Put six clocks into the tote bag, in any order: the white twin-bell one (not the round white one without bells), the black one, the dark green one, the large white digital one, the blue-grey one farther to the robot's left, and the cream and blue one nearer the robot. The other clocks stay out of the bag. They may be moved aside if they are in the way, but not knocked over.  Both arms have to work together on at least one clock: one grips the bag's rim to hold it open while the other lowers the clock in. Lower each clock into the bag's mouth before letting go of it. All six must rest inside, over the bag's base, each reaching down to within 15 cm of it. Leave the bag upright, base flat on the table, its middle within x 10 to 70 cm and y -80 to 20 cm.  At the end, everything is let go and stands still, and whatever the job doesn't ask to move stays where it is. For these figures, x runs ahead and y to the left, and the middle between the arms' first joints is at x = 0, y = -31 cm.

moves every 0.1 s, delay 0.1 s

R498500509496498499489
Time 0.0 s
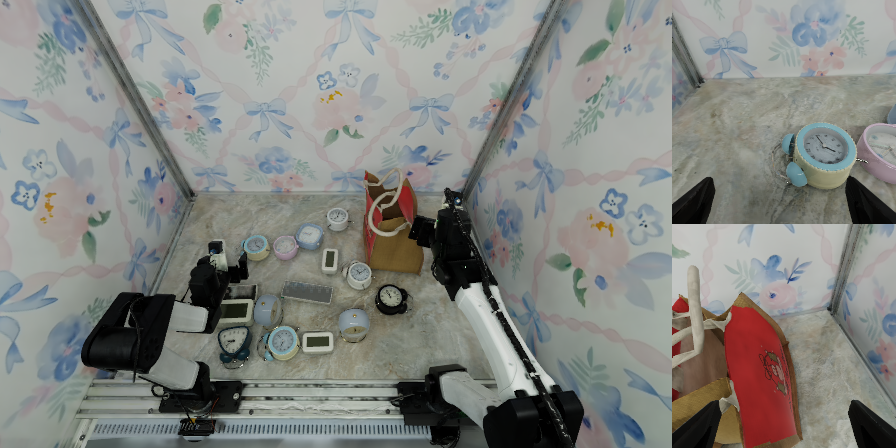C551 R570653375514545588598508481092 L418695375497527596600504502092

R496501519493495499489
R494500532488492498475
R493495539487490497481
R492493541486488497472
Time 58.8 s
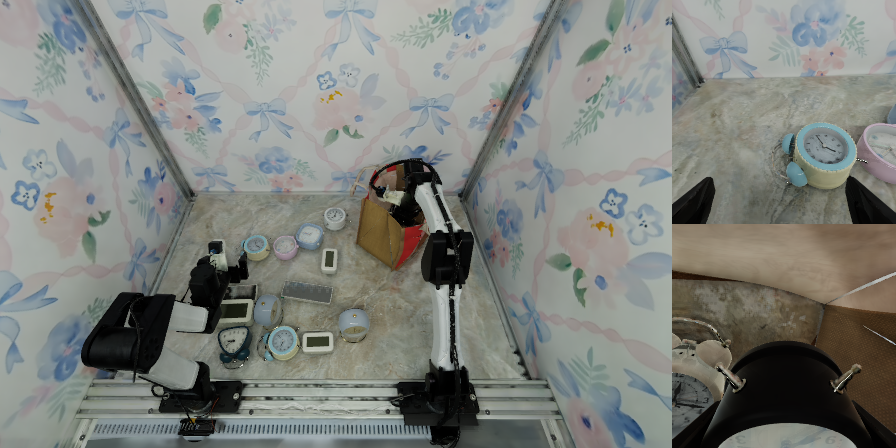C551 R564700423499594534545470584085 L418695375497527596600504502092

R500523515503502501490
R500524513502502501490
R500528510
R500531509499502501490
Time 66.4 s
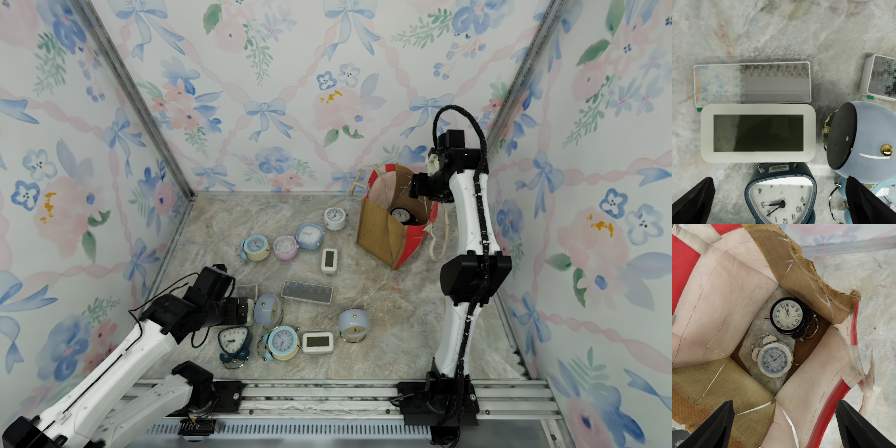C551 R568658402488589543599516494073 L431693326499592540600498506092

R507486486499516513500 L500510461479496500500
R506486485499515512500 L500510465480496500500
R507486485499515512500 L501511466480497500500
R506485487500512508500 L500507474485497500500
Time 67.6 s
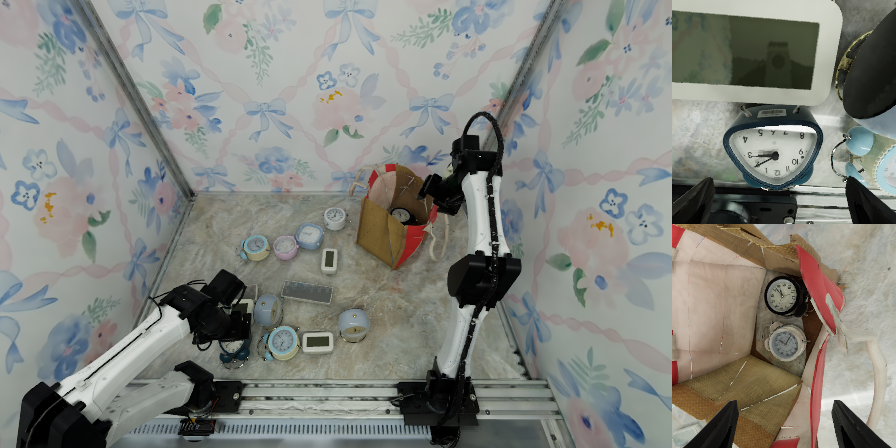C551 R571659397480590537586535463068 L433702313502600508599497511092

R505483493504505503500 L497508490493500501500
R504483493504504502500 L496505490494501501500
R504484493504503501500 L496503490495501501500
R503484493504503500500 L496503490495501502500
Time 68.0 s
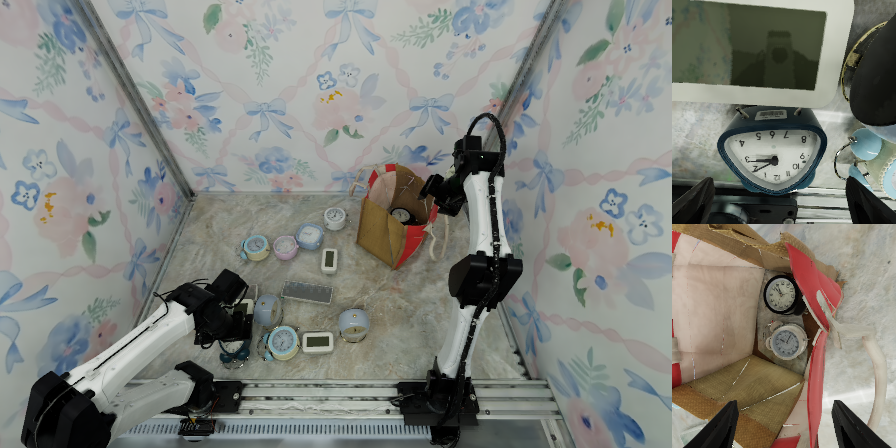C551 R571659396479590537584536460068 L433704313501600504599498511092

R503484493504502500500 L496503490495500502500
R503485495504502500500 L495503490495500502500
R503490498503501500500 L495503490496500502500
R502498501 L496502491496500502500
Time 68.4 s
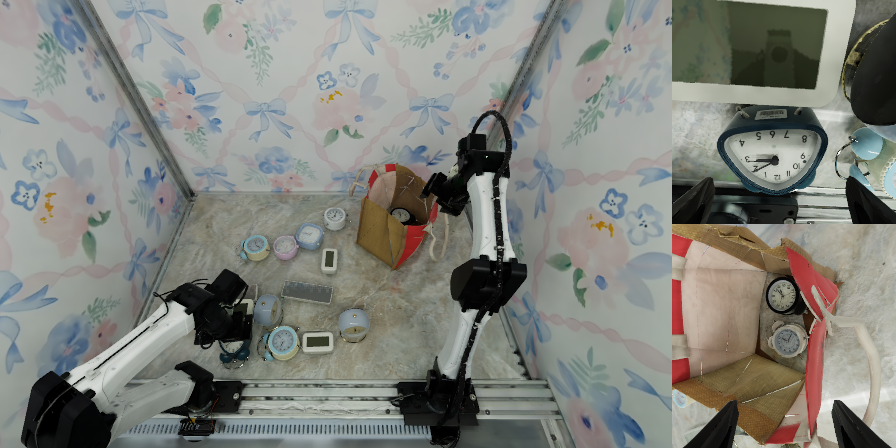C551 R572655394479589540583538459068 L433704313501600503599498511092

R501503503 L497501494497500501500
R500503503 L498500497
R500503503
R500503503
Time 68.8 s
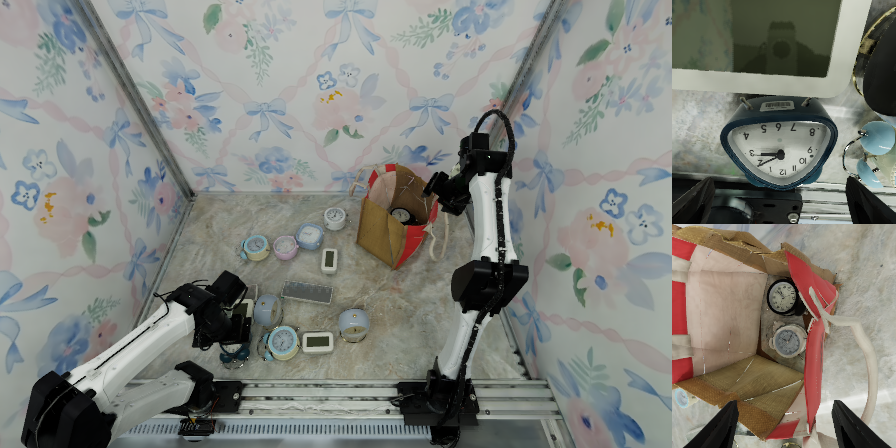C551 R572654394479589541583538459068 L432704311500600500599500511092

R500503503
R500503503
R500503503
R500503502
R500501502
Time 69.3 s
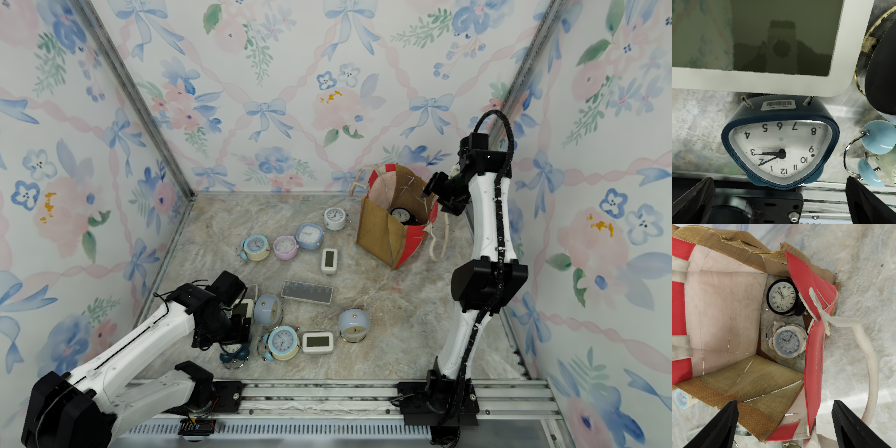C551 R572655394479589541583538459068 L432704311500600500599500511092

hold
hold
hold
hold
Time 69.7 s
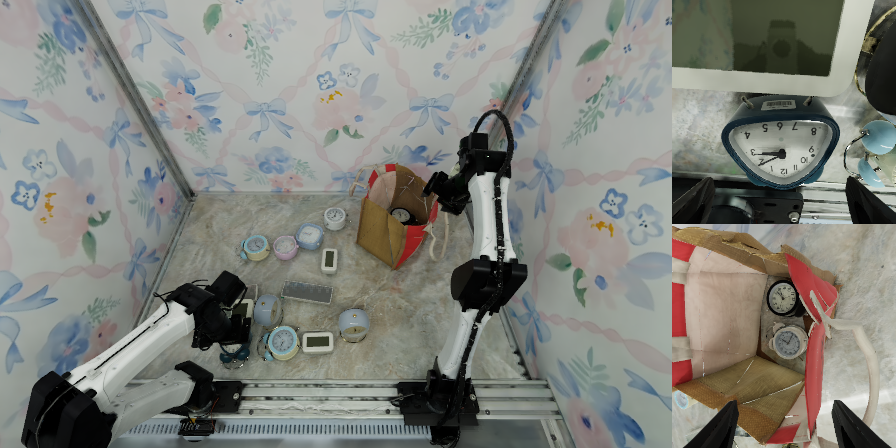C551 R572655395479589541583538459068 L432704311500600500599500511092

R501509499498500500500 L500502502500502500500
R502517499495500500500 L499505504500504500500
R503529499493500500489 L499507504501504500500
R503536499492500500489 L500508504501503500500
R503538499493500500479 L501511506
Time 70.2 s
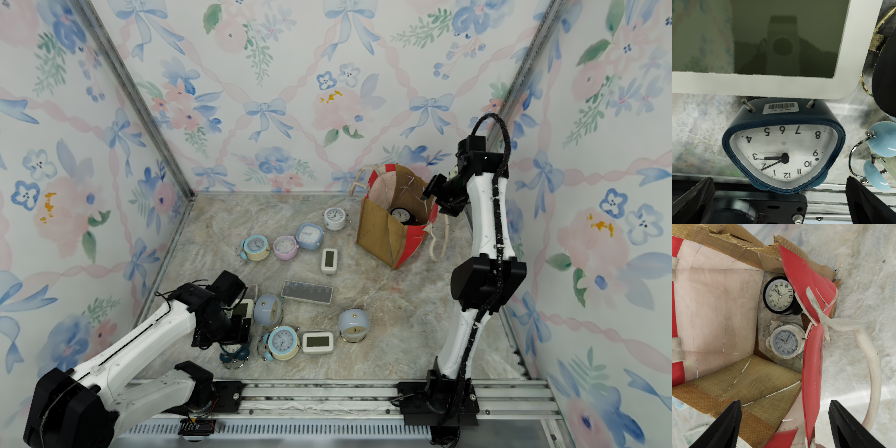C551 R572660395479590537583537458061 L431706310500600499600501509092

R503530500497500500485 L502513510
R503516501501500499492 L501515514
R503503501503500499500 L502514518503501499500
R502491501505500499500 L502512519504501498500
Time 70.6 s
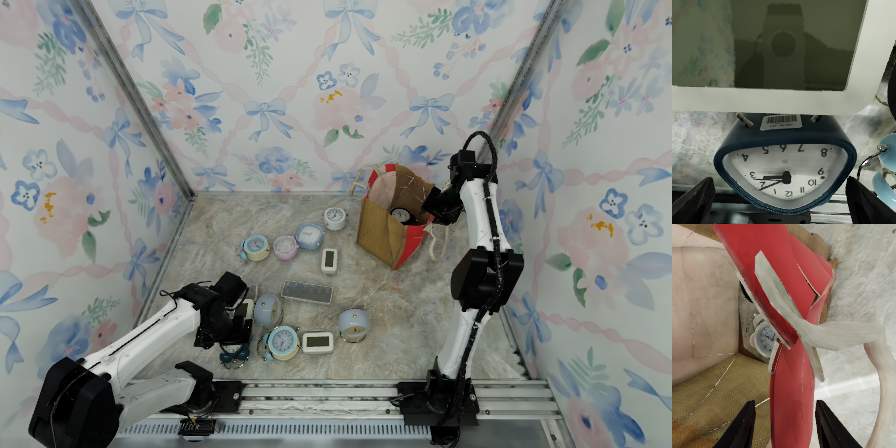C551 R573672395478593530582534455044 L431710312499600497600501508092

R502488499504500499500 L502510518504501498500
R502489496503500499500 L502507515504501499500
R502490495 L502504512503501499500
R501490495502500499460 L502502508503501499460
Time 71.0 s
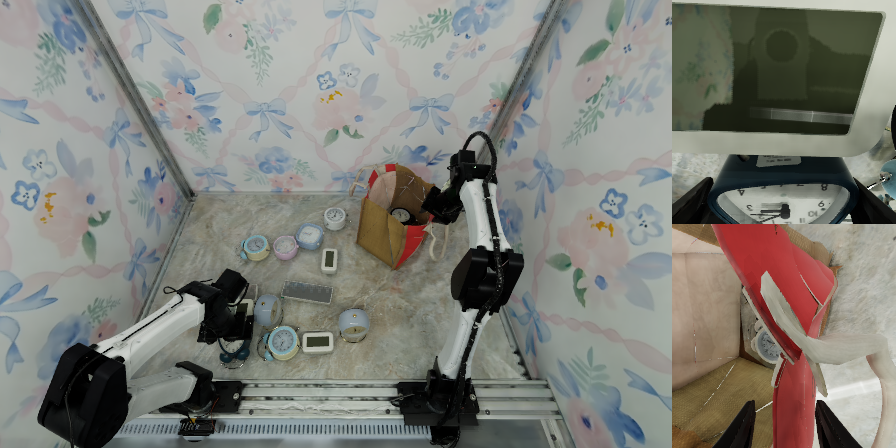C551 R573671396478592532582535455044 L431713316500600498600500508092

R501493496502500499460 L502501506502501499460
R500498497500500499478 L502501504502501500460
R499508500 L501500504502500500460
R498507502 L501501504502500500460
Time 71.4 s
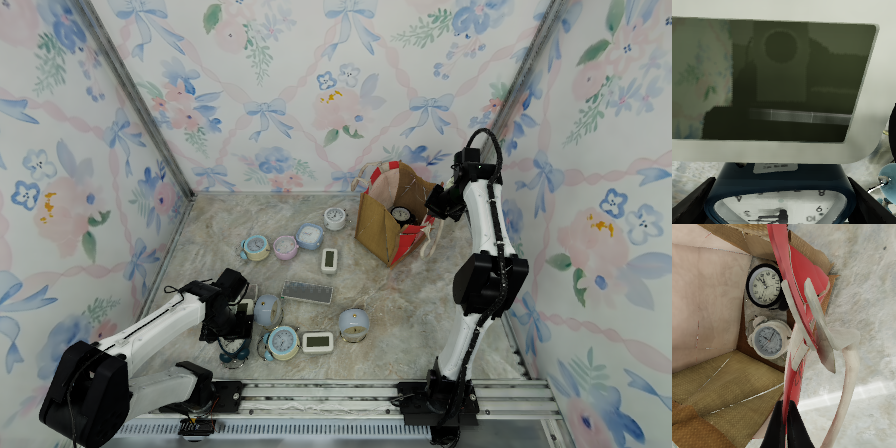C551 R574668394480591535583535457004 L431713316500600498600500508087

R498506502 L501500504
R498504493498496501498 L502489504
R498502484497492501498 L501479503
R494502474496489501498 L501464504
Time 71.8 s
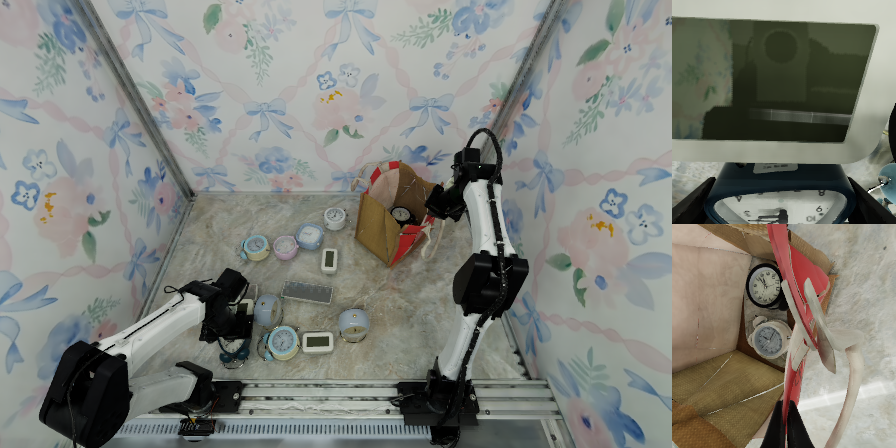C551 R574668394480591535583535457004 L431713316500600498600500508087

R490500466496487501498 L500452503
R486498463497486501498 L499450499
R480498455496486502498 L497465493
R477498450496486502498 L496481488496500502490
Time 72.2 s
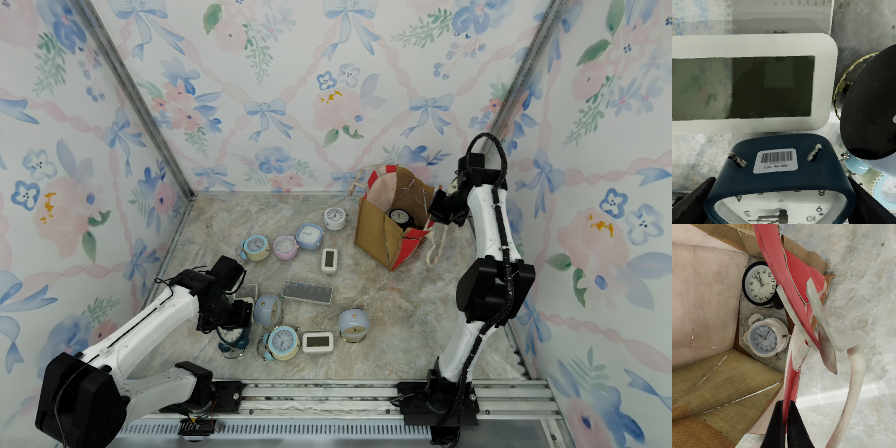C551 R575668389478591534586534463004 L432701320502600504600498508088

R474497446496486502498 L495492488496500502490
R472497445496485502498 L497493492
R471497446496485502498 L498493495
R471497447497485502498 L499493496
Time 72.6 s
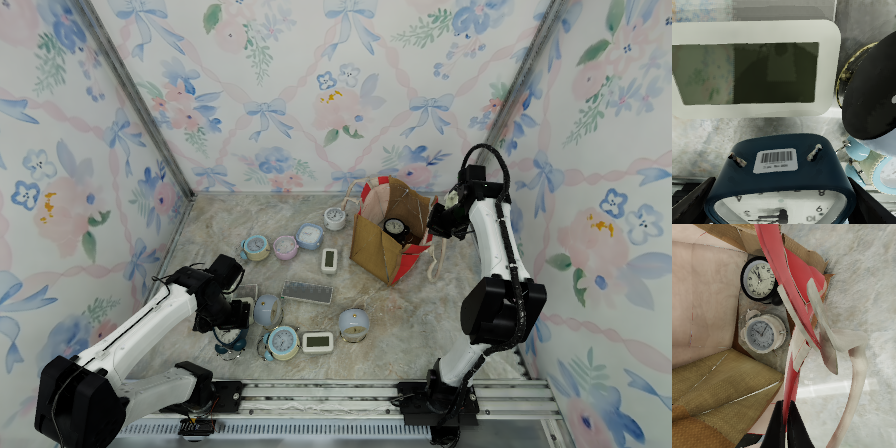C551 R571668376476592531589533470004 L431699318501600500600499508088

R472496448497485502498 L499493498
R472496447498485502498 L500494499
R474492450503488500498 L500497500
R476488454507491497498
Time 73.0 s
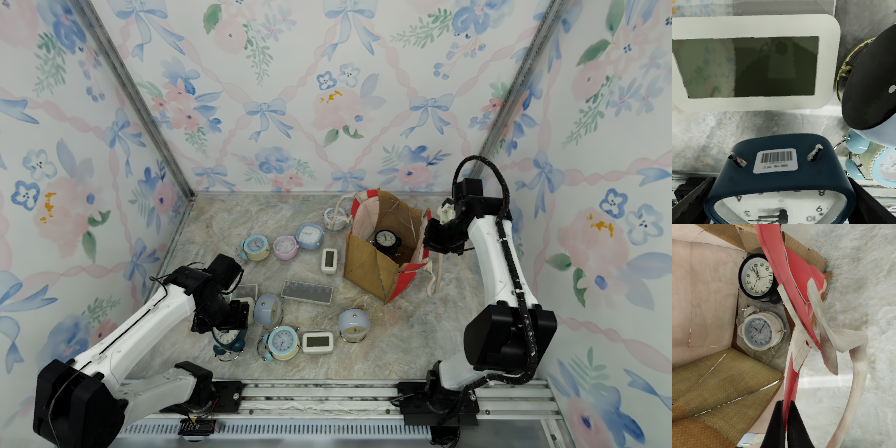C551 R565668362474592529592533478004 L431698317501600500600499507088

R482488466507493497498
R487487474509495496498
R492488483511497495498
R493488485512498494498
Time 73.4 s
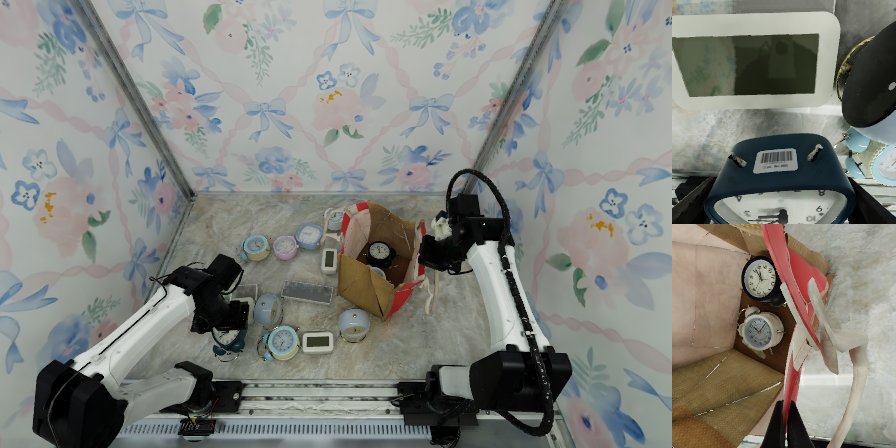C551 R560667350474592531593532484004 L431697317500600500600500507088

R494487491511497496498
R496489493510498496498
R497491495509498496498
R496490495510498496498
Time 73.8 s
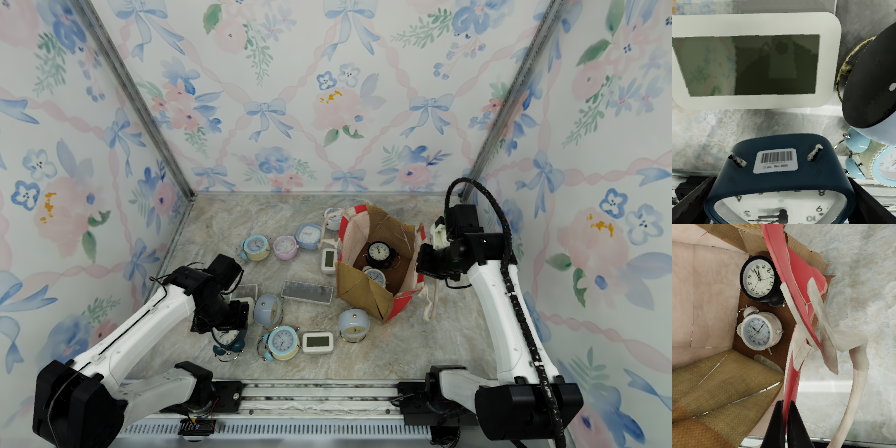C551 R558665345477590536595529486004 L431697317500600500600500508088

R496490494509498496498
R496491495509498496498
R497492495508498496498
R497492495508498496498
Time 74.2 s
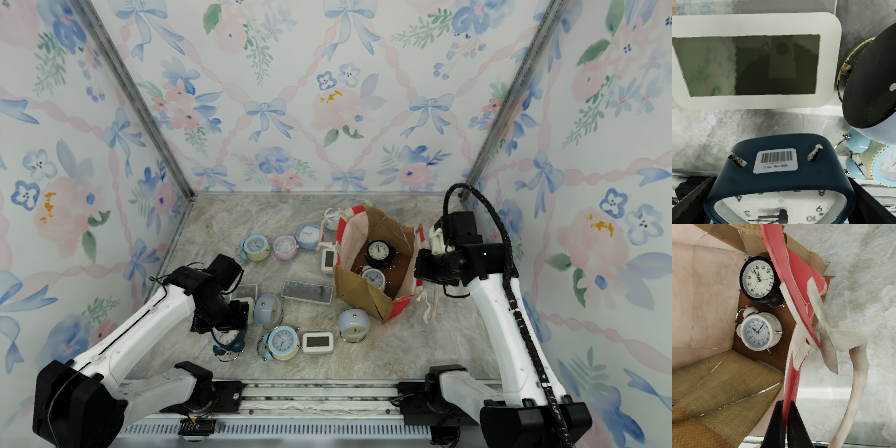C551 R557664343479589541595528488004 L431697317500600500600500508088

R498494498507499497498
R499494500505499498498
R500495502504499498498
R500495503504499498498
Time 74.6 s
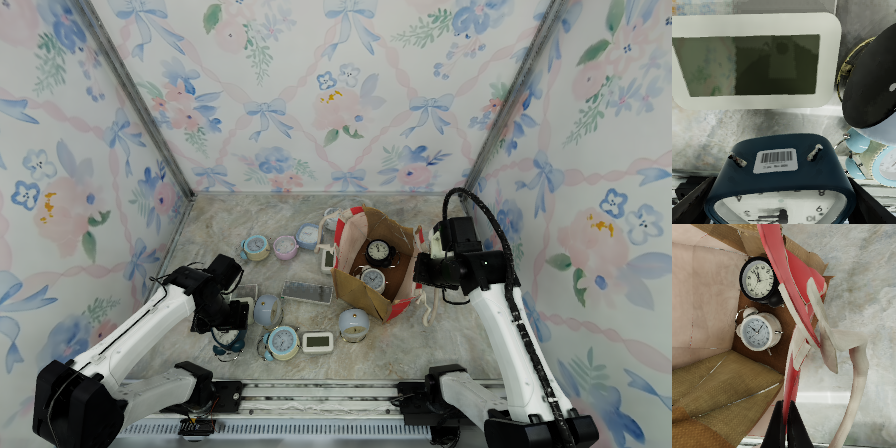C551 R556664341480588544596527489004 L431697317500600500600500508088

R500495503504498498498
R500495503504498498498
R500495503504498498498
R500495503504498499498
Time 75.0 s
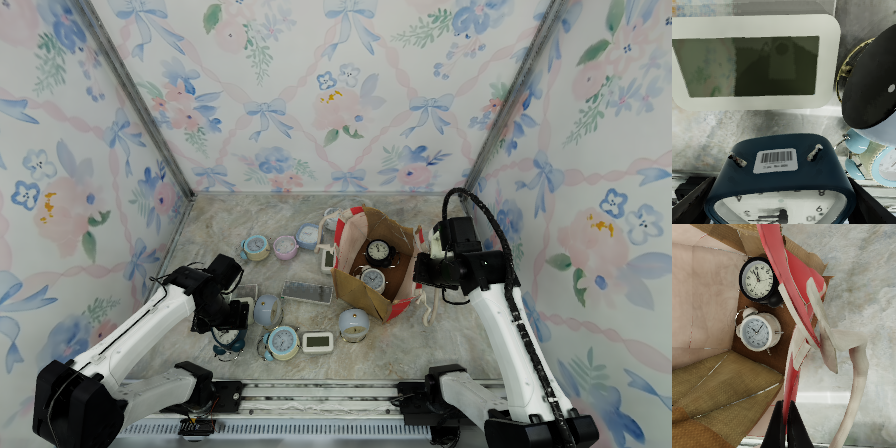C551 R556664341481588544596526489004 L431697317500600500600500508088

R500495503504499499498
R500496503503499500498
R500496503
R500497503
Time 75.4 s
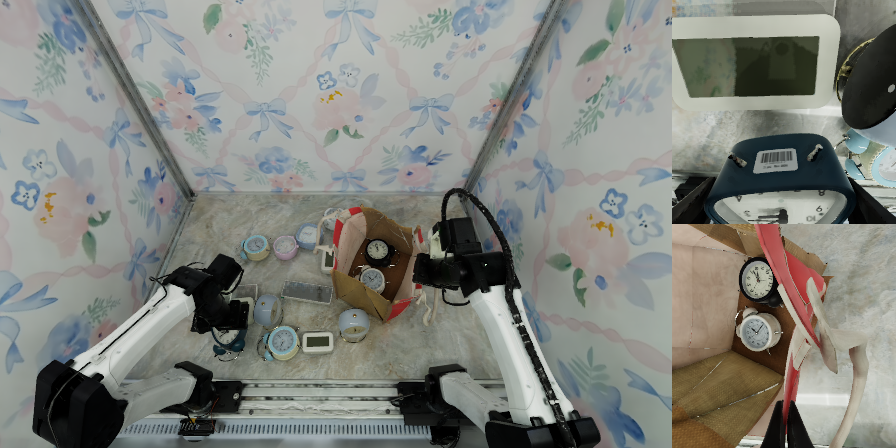C551 R556664341481587545596526491004 L431697317500600500600500508088

R501497503
R501497503
R501497503
R500497502
